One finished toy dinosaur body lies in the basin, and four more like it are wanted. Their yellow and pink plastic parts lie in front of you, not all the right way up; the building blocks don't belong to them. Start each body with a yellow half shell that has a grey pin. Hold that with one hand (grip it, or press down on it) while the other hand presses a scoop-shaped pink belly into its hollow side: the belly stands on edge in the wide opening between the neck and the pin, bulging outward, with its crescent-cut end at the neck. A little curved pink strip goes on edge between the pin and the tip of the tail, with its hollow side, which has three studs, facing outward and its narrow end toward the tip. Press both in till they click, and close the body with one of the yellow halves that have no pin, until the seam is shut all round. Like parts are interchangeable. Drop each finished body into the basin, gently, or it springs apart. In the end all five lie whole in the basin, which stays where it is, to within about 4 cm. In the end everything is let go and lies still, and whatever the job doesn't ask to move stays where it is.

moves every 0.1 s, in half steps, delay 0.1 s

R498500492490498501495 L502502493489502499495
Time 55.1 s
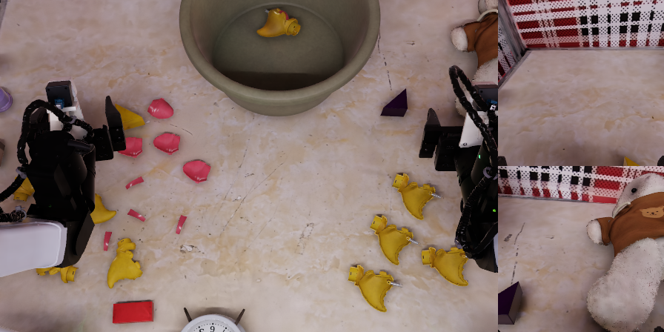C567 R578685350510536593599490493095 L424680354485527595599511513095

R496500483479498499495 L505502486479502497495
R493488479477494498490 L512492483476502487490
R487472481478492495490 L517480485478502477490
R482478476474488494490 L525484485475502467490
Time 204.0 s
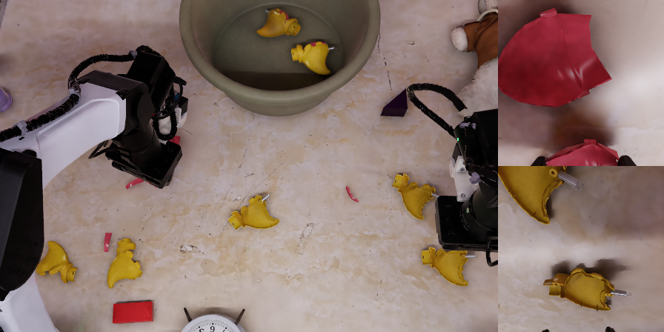C567 R568690300501600498600499496035 L451704331502600495590496456046

L551448400502536500500
L594466414502542500500
L622486436500544502500
L627494447499540502500
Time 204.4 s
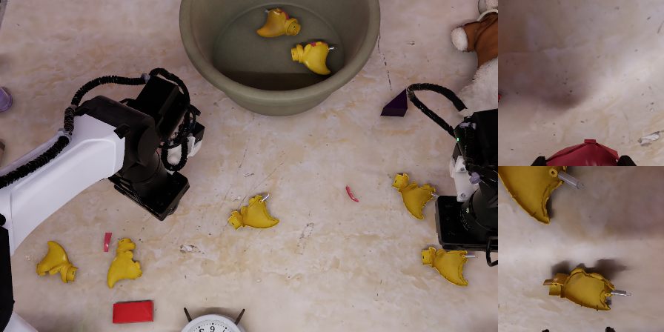C567 R568690300501600498600499496035 L459696316502600496580496440046

L633498464497534505500
L639502479499530504500
L637508488499528504500
L632510492499526504500
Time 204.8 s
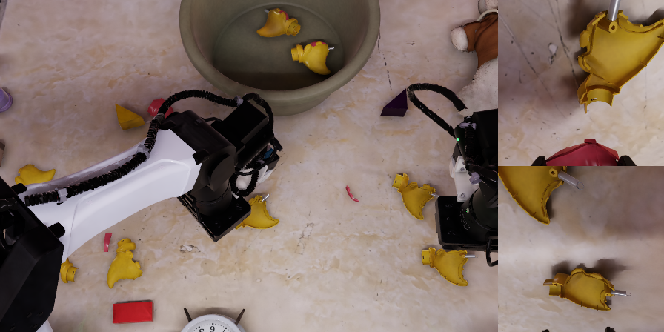C567 R568690300501600498600499496035 L482697310500600494563496422046

L621512505499522504500
L614514512499520504500
L596516519499516504500
L582518523501514504500
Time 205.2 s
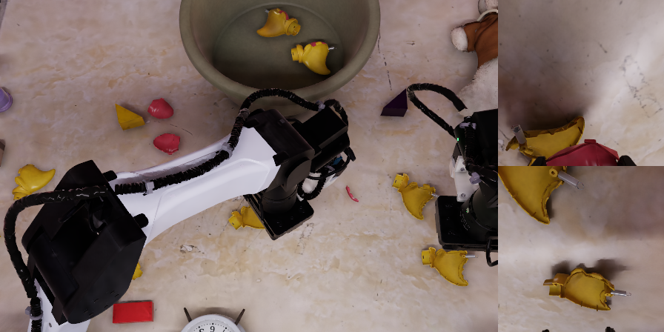C567 R568690300501600498600499496035 L504699312499600495552496415046

L566518527502510500500
L562518532505506497500
L541522523
L526524512
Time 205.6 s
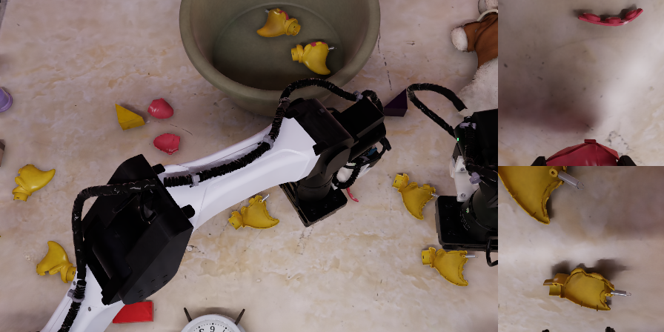C567 R568690300501600498600499496035 L515702318501600496549496413046

L508524500501502504500
L506520499500502502500
L508514500
L508510500
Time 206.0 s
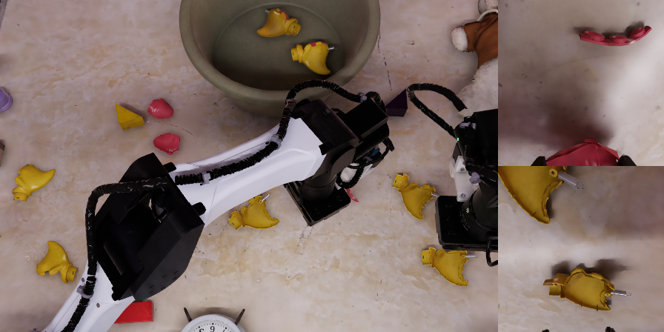C567 R568690300501600498600499496035 L516705318500600496549496413046

L508510500
L508510500
L508510500
L508510500
L508510498
L506506499
L506502499
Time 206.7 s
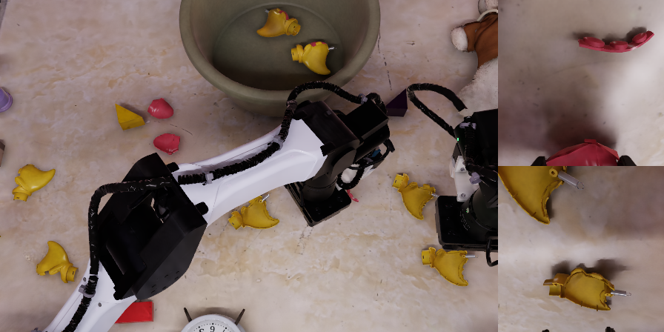C567 R568690300501600498600499496035 L517706318500600496549496413046

L502498501
hold
hold
hold
R500500500500500500495 L500498502500500502515
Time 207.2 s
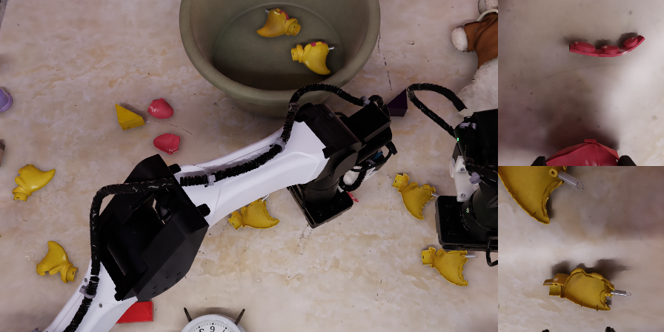C567 R568690300501600498600499496035 L517706318500600496548496412046

R500500500500500500495 L499498502500500502515
L498498500500500502510
L493498498
L495500497
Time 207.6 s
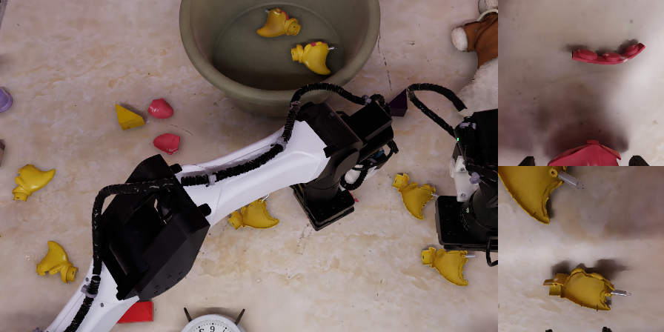C567 R568690300501600498600499496031 L518706319501600496548497412060

L495500497
L518468514506500490500
L541436533515500480500
L534408531525502469500
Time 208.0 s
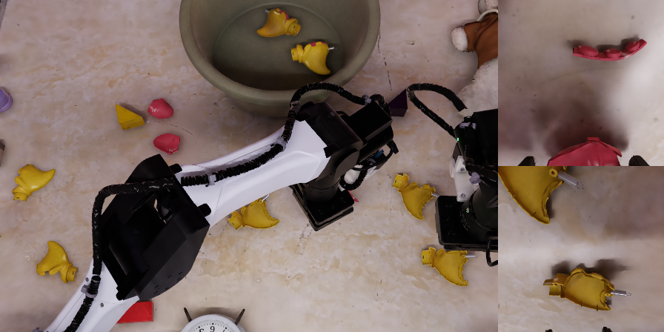C567 R568690300501600498600499496031 L518705319501600497548497412060

L516394523530504464500
L489398507532506463500
L485400508537506458500
L486416512538506455500
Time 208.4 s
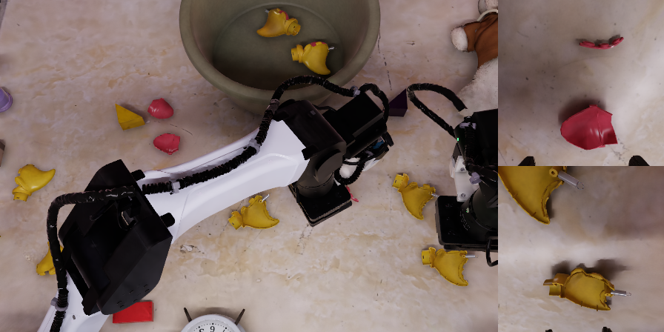C567 R568690300501600498600499496031 L517695319512599506546500411060

L486430512539504457500
L487440514541504457500
L484440517543502456500
L480442517543502456500
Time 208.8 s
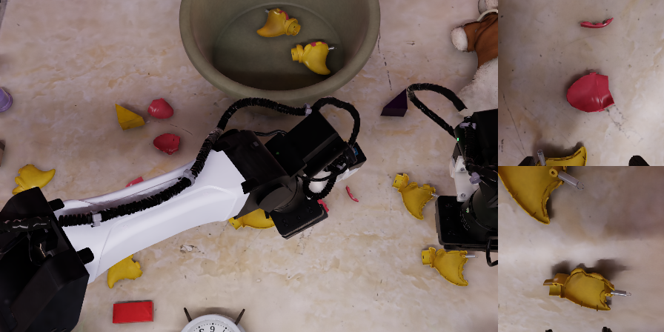C567 R568690300501600498600499496031 L510689315526595519543506410060

L481438521545502456500
L481442521546502455500
L480444517546500455500
R497476497 L478446518546500455500
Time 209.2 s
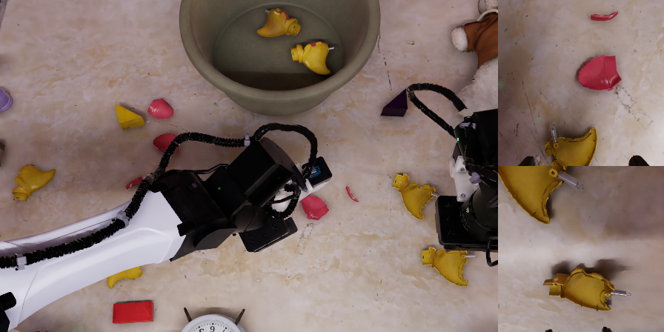C567 R568690300501600498600499496031 L502687312539586532542514410060

R495454495498500499500 L478446518546500455500
R453448512502484501500 L478446520547500457500
R413456524507470502500 L480448517545500458500
R382486523504460501500 L481450515546498460500
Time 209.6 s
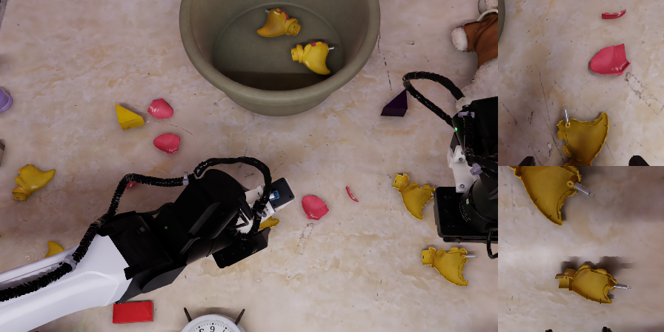C567 R564683303500600501600500501031 L494687310550575544543522413060

R374508523500460500500 L481450515546498460500
R371524526500462500500 L483452515544498462500
R365528536502462501500 L484452517542496463500
R359534546507464504500 L490450517538496464500
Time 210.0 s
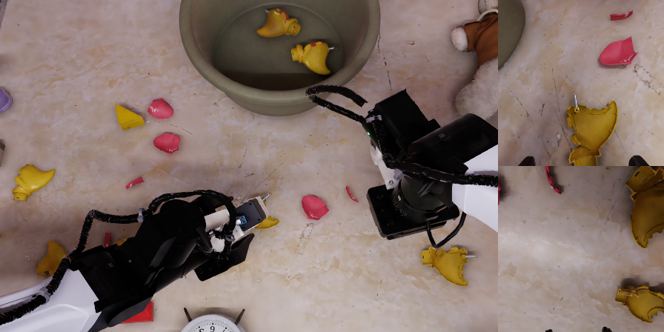C567 R543685305501600499596499528031 L488689309557563553546529416060

R357540553510464506500 L492452517537498466500
R383556552505470503500 L494460518533498469500
R410568552500476500500 L494470516528498472500
R452556539498486499500 L498488515520498481500
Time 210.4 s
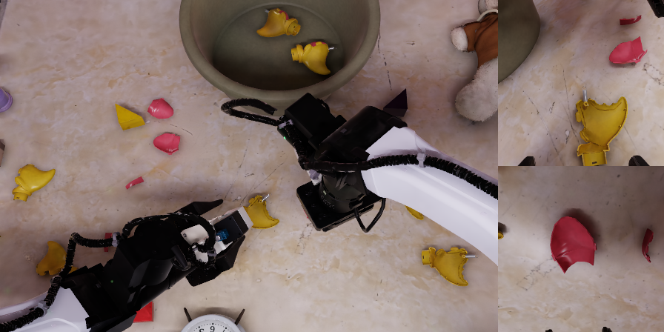C567 R522693312500600500589500545031 L484691309561553559549534420060

R477538524498492499500 L502500516515498486500
R488512511 L506504517512500489500
R492502510 L506506515508500492500
R494502508 L503496512508500490500
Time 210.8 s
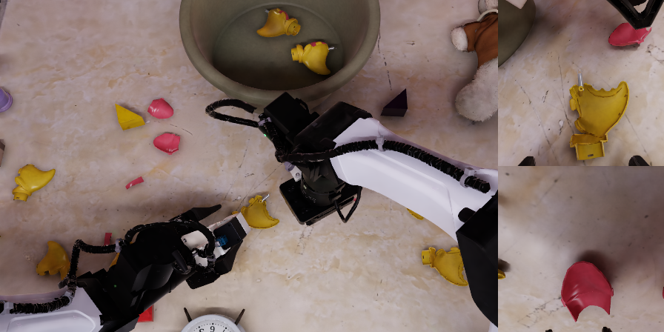C567 R518699316502600498588499548031 L483698309559554560548535420060

R497504503 L504490509508500490500
R497504503 L504480509509500487500
R497504503 L504476507509500487500
R497504503 L504472507509500487500
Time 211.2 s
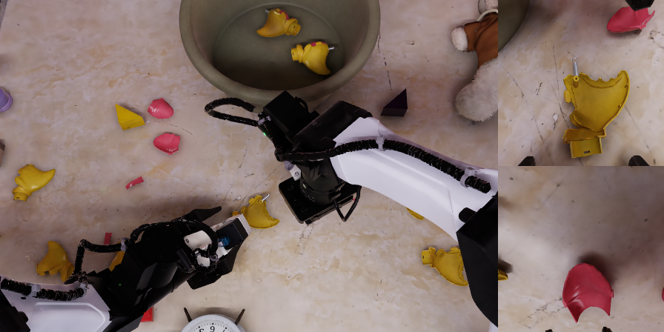C567 R518698316502600498587499549031 L483701309558555559548535420060

R499504502 L504474507509500487500
L504474507507500488500
L504474507507500488500
L503476505508500490500
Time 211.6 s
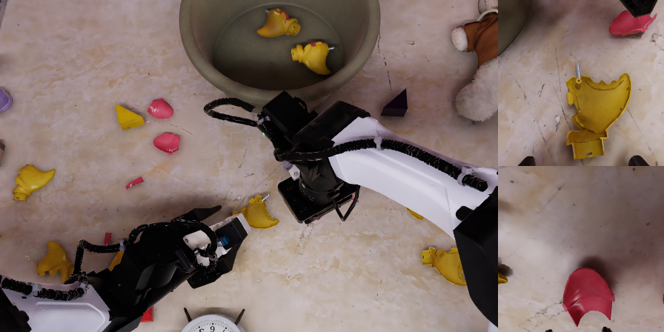C567 R518699316502600499587499549031 L483701310559554560549536420060

L507478502506502490500
L507482502506502492500
L505486503505502495500
L502492501
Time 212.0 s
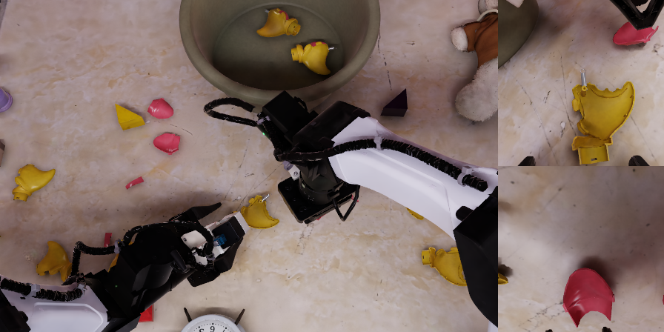C567 R518699316502600499587499549031 L484698310561550561550536421060

hold
hold
L500504498
L500504498
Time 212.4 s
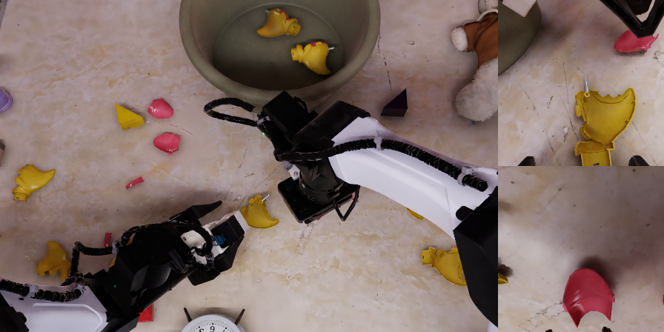C567 R518699316502600499587499549031 L484697311562549562550536421060

L500504498
L500504498
L500504498
L500504498
L500504498
L500504498
hold
L498504500
L498504500
hold
R500500498500488500500 L500520500498498500495
R500500498500476500500 L500536502498498500495
R499500496500466500500 L503536505500498500490
R499500496500460500500 L507514511503498495490
R499514496500470500500 L515492517508500490490
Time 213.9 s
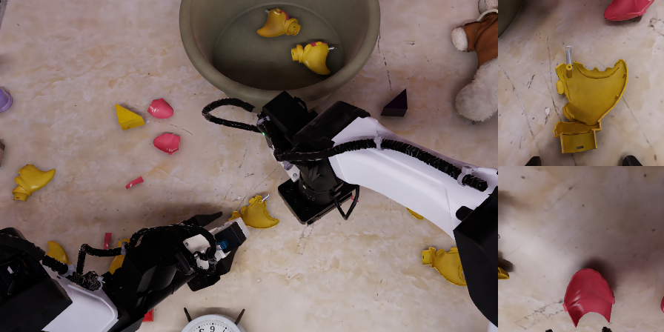C567 R518699316502600499582500558031 L483705309559554559548535420050

R499528496500480500500 L515496517506500492490
R500538494500490500500 L514494513507500494491
R502544493500494498500 L509492512505498495495
R500540494 L509492510
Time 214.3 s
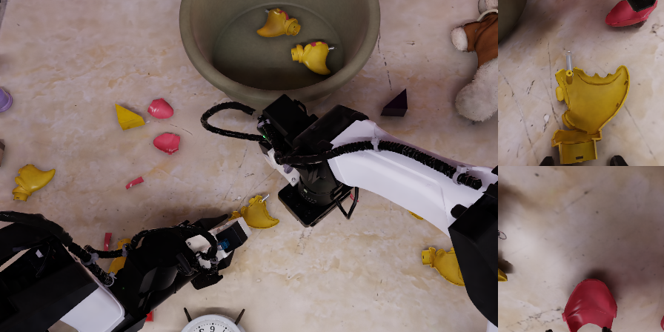C567 R518702317501600499576500565031 L484706310561552560549535420036

R499534496 L507492511
R499526496 L507492511
R500520494 L507492511
R500514494 L508492508
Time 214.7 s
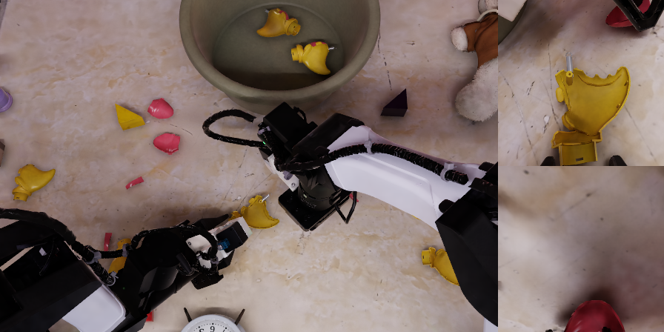C567 R517706317501600499576500565031 L484706311561551560549535420036

R502512491 L506492507
R502510491 L501494504
R504510491
R503510489
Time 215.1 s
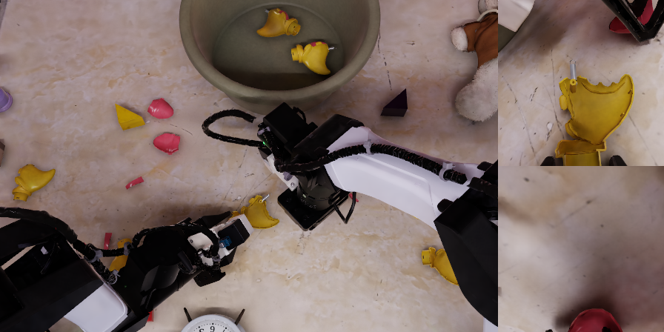C567 R517706317500600500576500565031 L485705311561550561550536421036

R503510489
R504508491
R500504494
hold
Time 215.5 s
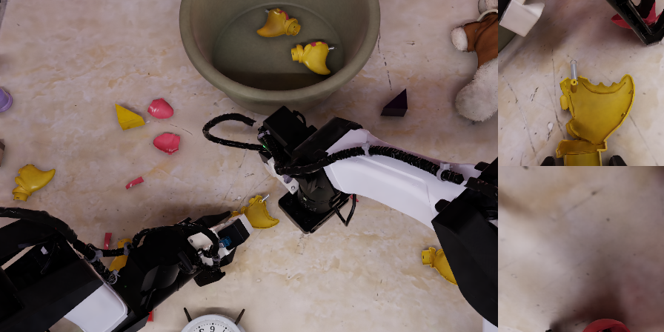C567 R518708316501600499575500566031 L485705312561550561550536421036

hold
R500500500500500500495 L500500500500500500495
R500500502500500500495 L500500500500500500495
R500498502500500500494 L500500500500500500494
